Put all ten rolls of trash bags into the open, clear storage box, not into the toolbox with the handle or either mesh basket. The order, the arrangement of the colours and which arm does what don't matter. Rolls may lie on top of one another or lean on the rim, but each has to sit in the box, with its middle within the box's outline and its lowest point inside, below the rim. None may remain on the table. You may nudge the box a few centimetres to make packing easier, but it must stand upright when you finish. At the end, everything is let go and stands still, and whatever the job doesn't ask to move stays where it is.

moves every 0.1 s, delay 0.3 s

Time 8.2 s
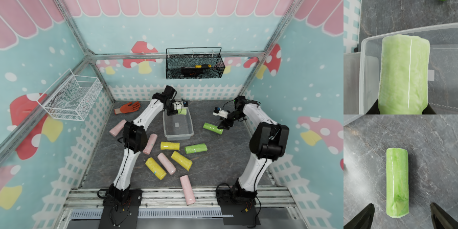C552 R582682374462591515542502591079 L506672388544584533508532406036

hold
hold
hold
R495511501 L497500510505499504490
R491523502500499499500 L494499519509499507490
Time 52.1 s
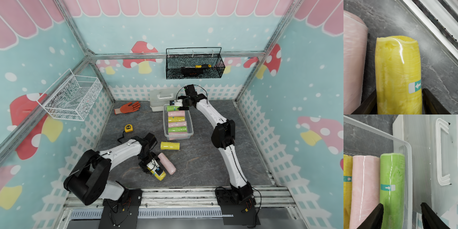C552 R507674412451574546491444582053 L469697298530591471431499427059

R505464475 L505508501500500500460
R512444468500507502500 L504507501
R522442458495514503500 L504507501
R538457447488525506500 L504489503
R549471443483533508500 L505472504
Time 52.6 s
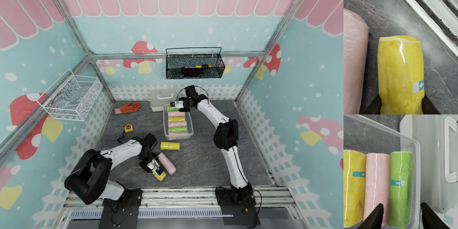C552 R509674407453577543490447584053 L469698298531591471432500427043

R556492441480540510514 L511447515501496500490
R558501445480545512514 L515427523502491500490
R558510448480548513518 L521424537502484501490
R560513453482550513511 L523433542500479502490
R561515455484552514516 L527452551498474503490
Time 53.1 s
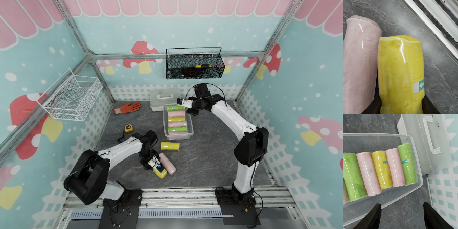C552 R523654384461579547520457588063 L472690302532591473433502425043

R562517454485552514510 L530469559497471504490
R563517451487552514513 L534481567498468503490
R564518448488552514508 L536485573500466502490
R564519446489547512505 L538487575502466500490
R562520447489543510500 L539487578504467499490
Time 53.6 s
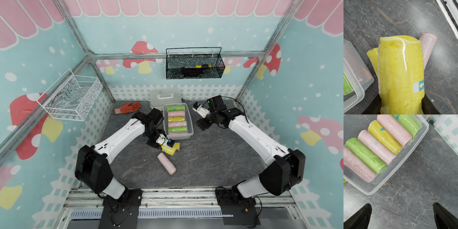C552 R544657364475584549568479571086 L483668321539591487452508413043

R552520456491533507500 L537490574504471499490
R541519463492524505500 L534493569504474498490
R524517476493514502500 L527499555503480499490
R513514486494508501500 L521503544502484500490
R506512493495504500500 L515507529502489500490
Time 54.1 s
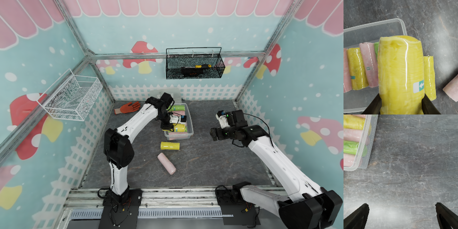C552 R569660343489585551597499523094 L501663352542591504491509401043

R505512494495503499500 L511510520502492501490
R505512494495503499500 L507507512502494501490
R505512494495502499500 L507502511503496500490
R505510495496502499500 L507499511504498499490
R504507498497501499500 L506497511505499499490
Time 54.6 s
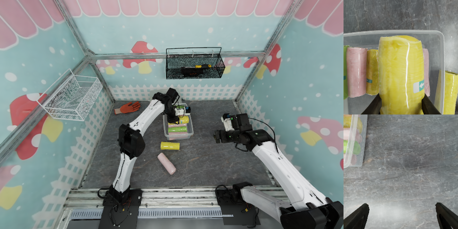C552 R572661340491586551599501515094 L507666364541591510507508401043

R502504499 L506496510505499499490
R501503500 L506496510505499499490
L506497509505499499490
L505498506503499500490
L502500504
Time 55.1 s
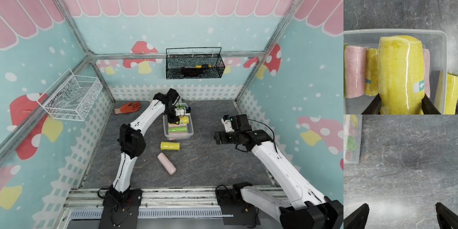C552 R573664339492588547599502513094 L508667365540591511509508401043

hold
hold
hold
hold
hold
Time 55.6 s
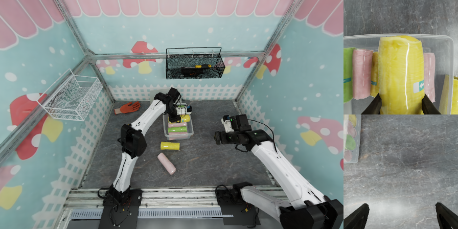C552 R573664338493588547599501513094 L509667367540590514509512401043

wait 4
L496512507500501500490
L494522516500502500490
L493536525
L491547533
L494543533500503499490
L499531530502503497490
L504516523504504496490
L505509518504504495490
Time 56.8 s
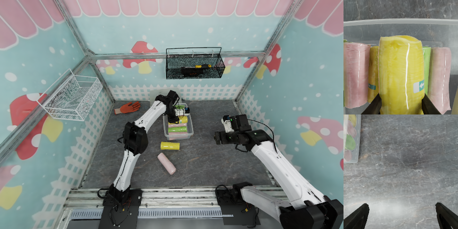C552 R573664338493588547599501513094 L506679373537592512510508401043

L504503512503504496516
L502503508502503497516
L501501504501502498514
L500501503
L500486497
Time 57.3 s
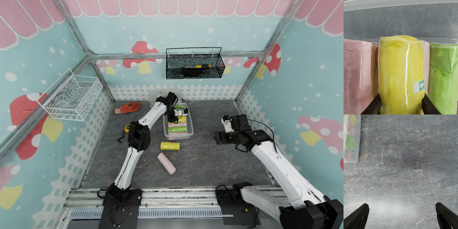C552 R573664338493588547599501513094 L506686380539591513509510401050

L501472491
L500456481
L500445471500503499500
L489434455499510500500
L480426443500517500500
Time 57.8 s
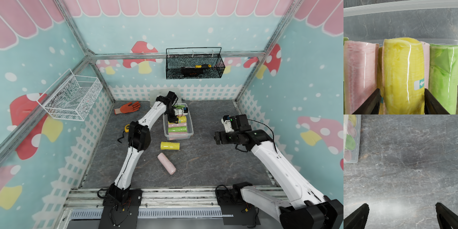C552 R573664338493588547599501513094 L506684380539591513508511401057

L472439426499527501505
L466459414496533503505
L465486407494539503511
L466501408494542502509
L469514409494543500513
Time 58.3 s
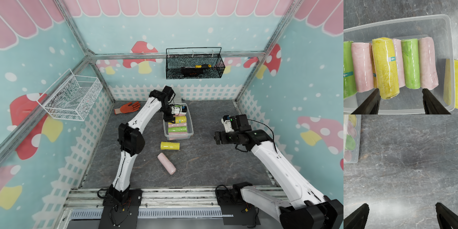C552 R573664338493588547599501513094 L501666368540591509497511401059

L471517412495543498508
L478523417496540496506
L485529423497536494500
L497530442498528494500
L504529460500521494500
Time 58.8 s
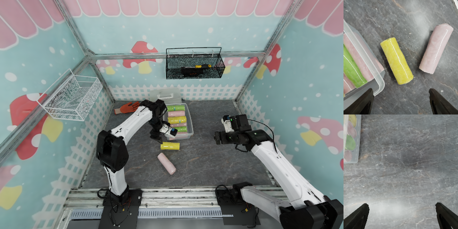C552 R573664339493588547599501513094 L484669332531593479449498414077

L507516481502512494500
L505505490502507495500
L503496494501504495500
L501494492500503496500
L500494491499502497500
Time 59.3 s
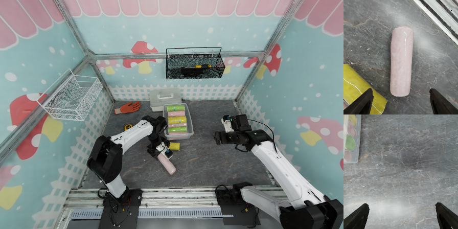C552 R573664339493588547599501513094 L481681315525591468427496432078

L499494490
L499495491
L499497492
L499499494
L498501495
